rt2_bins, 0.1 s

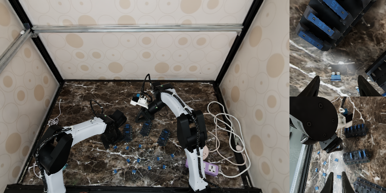R 353 -41 158, -29 77 -57, 87 -4 -49, 15. L 282 93 28, 2 -2 -100, 50 -86 3, 63. Camera -100 -74 929, 62 -1 -79, -2 -100 -1

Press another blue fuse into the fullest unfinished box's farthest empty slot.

0 128 128 128 128 128 128 212 127 129 126 129 129 128 117
